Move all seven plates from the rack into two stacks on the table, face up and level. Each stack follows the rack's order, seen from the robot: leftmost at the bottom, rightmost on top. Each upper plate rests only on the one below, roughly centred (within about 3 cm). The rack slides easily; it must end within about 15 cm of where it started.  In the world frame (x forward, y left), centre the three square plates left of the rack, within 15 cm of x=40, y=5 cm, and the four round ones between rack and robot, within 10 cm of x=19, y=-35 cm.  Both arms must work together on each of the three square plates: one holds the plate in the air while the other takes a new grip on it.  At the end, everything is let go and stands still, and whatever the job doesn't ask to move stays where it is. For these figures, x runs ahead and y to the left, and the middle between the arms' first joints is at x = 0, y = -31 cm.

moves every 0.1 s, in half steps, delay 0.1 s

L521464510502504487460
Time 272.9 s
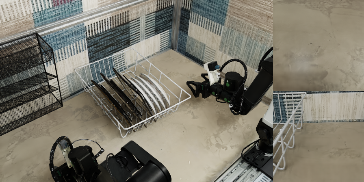C541 R563695492437512577577504563093 L440709396444545569576495565092

L542430521503510473460
L558392532505514462462
L565378538508516457483
L577406531502518446491
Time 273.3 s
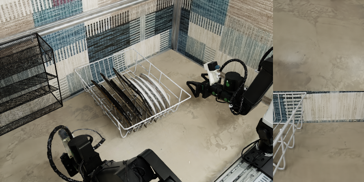C541 R563695492437512577577504563093 L444695400450546573578487561041

L587438523494518438500
L590450525491518435500
L591442528494518438500
L590436535498518441500
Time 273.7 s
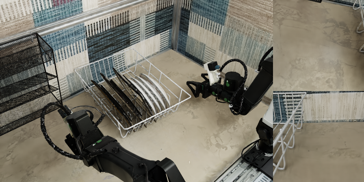C541 R563695492437512577577504563093 L455678407472555578577465553037

L589440540498518441500
L587450545498518441500
L585454546498518441500
L568472541497514452500
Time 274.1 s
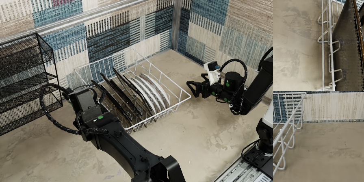C541 R563695492437512577577504563093 L465668414490558581572448546037

L551486535498510465500
L536500527497506475500
L525502523498504484500
L516492522502502487500
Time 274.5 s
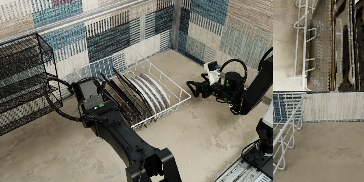C541 R563695492437512577577504563093 L473668420504561579564437545037

L513486523503502490500
L511484524504504492500
L513486525504504494500
L512486521504504494500
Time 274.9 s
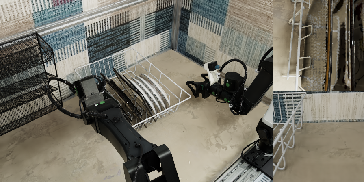C541 R563695492437512577577504563093 L474668422506561579562435545037

L509486518505504496500
L505482513506502498500
L502482512506502498500
L502482512506502498500
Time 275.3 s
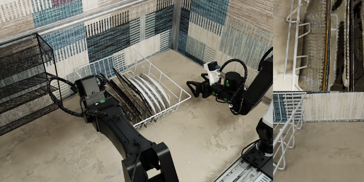C541 R563695492437512577577504563093 L475669423508561579561434545037

L502482512506502500500
L503484509
L502490506
L501492504
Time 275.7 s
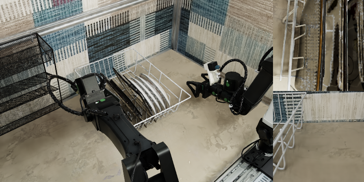C541 R563695492437512577577504563093 L475667424508560580561433543037

L499494503
hold
hold
hold
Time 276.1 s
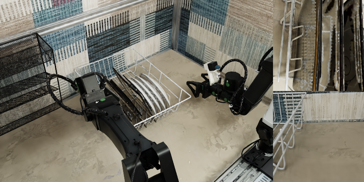C541 R563695492437512577577504563093 L475666425509559580561433542037

hold
L496518525
L493534550503502501500
L491538552
L491538550
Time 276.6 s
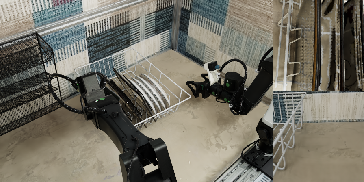C541 R563695492437512577577504563093 L475671430510559580561433542037

L491524546
L493510534506498504500
L493510532
L493512528
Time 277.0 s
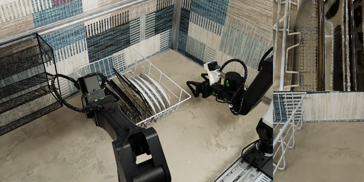C541 R563695492437512577577504563093 L475675435512558581561432540037

L493510522
L493514522
L492512520
L493512522
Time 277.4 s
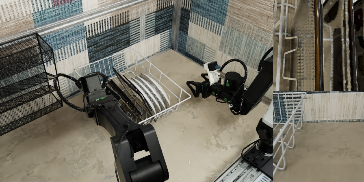C541 R563695492437512577577504563093 L475676439511557581562432539037

L493512515
L494512513
L492510514
L493510515
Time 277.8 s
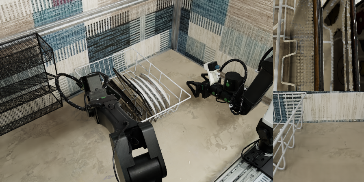C541 R563695492437512577577504563093 L476678441511557581562432539037

L494512517
L494512513
L492508507
L492504503
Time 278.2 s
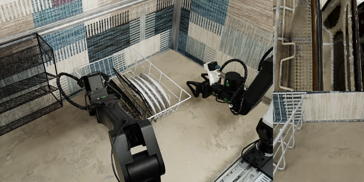C541 R563695492437512577577504563093 L476679443511557581562432539037

L492502501
L492504501
L492504501
L494504500
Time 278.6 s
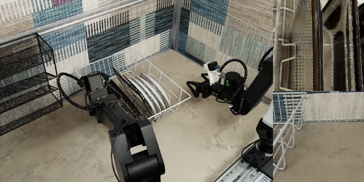C541 R563695492437512577577504563093 L475679444510557582562432540037

L496504501
L498504501
hold
hold
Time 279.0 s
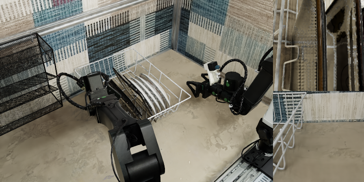C541 R563695492437512577577504563093 L475680444509558581562433541037

hold
hold
R500500500500500500460 L500500500499500498464
R500500500500500500460 L500500500500500500464
R500500500500500500474 L500500500500502500485
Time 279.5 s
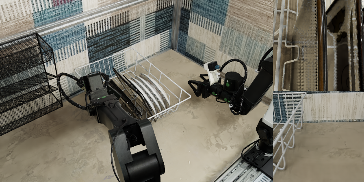C541 R563695492437512577577504563054 L475679444509557581562433540008

R500500500500500500494 L499502498499500498493
L499502498499500498493
L499502498499500498493
L502502499
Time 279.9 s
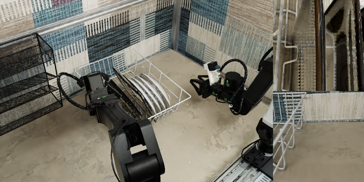C541 R563695492437512577577504563048 L475679444509557581562433541008

L502502499
L496478499503502497493
L489454500507502495493
L485426495510502492493
L479398489515502488493
L481396490517502489493
L479376490519502495493
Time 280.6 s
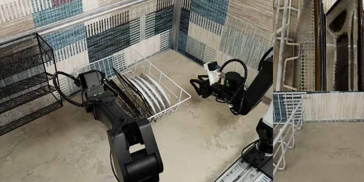C541 R563695492437512577577504563048 L473677442513560579557430544008

L476360492522502501493
L473350491523502504493
R492474484511490494500 L468328482521504510494
R492474484511490494500 L481358488521506511494
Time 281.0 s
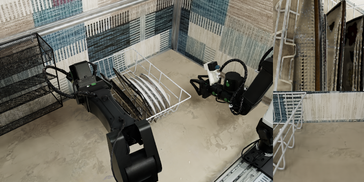C541 R563695492437512577577504563048 L469667440513560579554429545008

R488450473520480491500 L479348478516506515494
R481440460527472486500 L490348455518508525494
R475432449532466482500 L501332434521508535494
R479454459524472485500 L509358443525508533494
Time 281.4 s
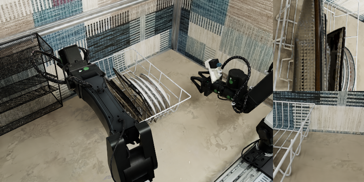C541 R562684487430504571571493570048 L464651436509562578558433546008

R477458460523472481500 L518364434528510541494
R472456459524468478500 L522354426532514552493
R478456468522474484500 L519360442534514547494
R474438465527472486500 L516374445532518552494
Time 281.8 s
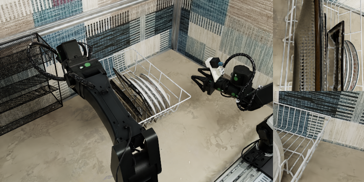C541 R560677481422502562561480577048 L466644427504563578567440544008

R472442457527468482500 L512396451527524556494
R471428449533464479500 L511416454520528561494
R471416445537460480500 L508426452518530566494
R469422443537460478500 L509428454518532568494
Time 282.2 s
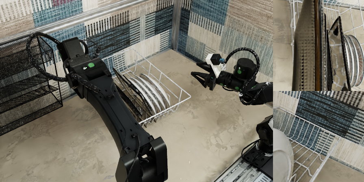C541 R557668477415500553550467580048 L466640422502563578579452537008

R468432441534460477500 L511428454519534570494
R465440440534460477500 L510428456519534570494
R465442438534460477500 L508428459519534570494
R460446436536458476500 L509430461522536571494
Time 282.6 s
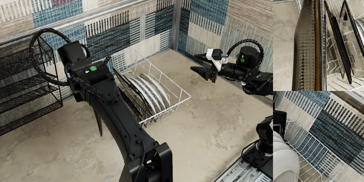C541 R552656470407500537532449580048 L467642416499566575592472526008

R458448437537460478500 L510434462522536571494
R454456438537460478500 L509436465524536572494
R450466439537460478500 L509434471527536573494
R449472442537462478500 L506430476531536574494
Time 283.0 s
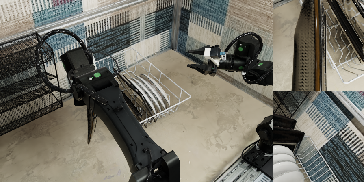C541 R544646460401505516508431572048 L469645408497569572600495508008

R447474443537462480500 L504426482534538575494
R445476443537462480500 L502422487538538575494
R441480445537462480500 L501422491540538575494
R439484444539462479500 L504422492541540577494
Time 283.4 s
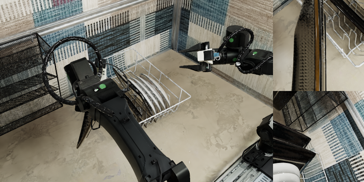C541 R535643453401512501491421560048 L471648404495568573599514494008

R441488443539462479500 L505422496543542576494
R441490443540462481500 L508422497545544575494
R443490444538462482500 L511420500546544575494
R444490446537462480500 L513418502546546575494
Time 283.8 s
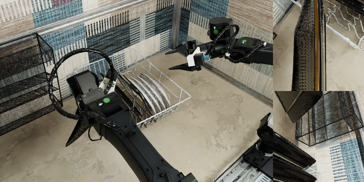C541 R523639444404524483472412538048 L472652399493565576590537476008

R444492446537464480500 L516416503546548575494
R447494447536464481500 L517414505548548574494
R454500451533468479500 L517414505548546572494
R469506467527476482500 L516412509546540562494
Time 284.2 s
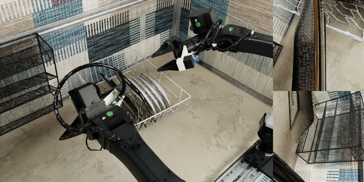C541 R512635436411534471460410516048 L474655397495561579576554463008

R478514474520482484500 L514410510544534556494
R482518479514488486500 L511408513544530550494
R480516480511490490500 L510408511543528548494
R480512482508492493500 L510410511542524544494
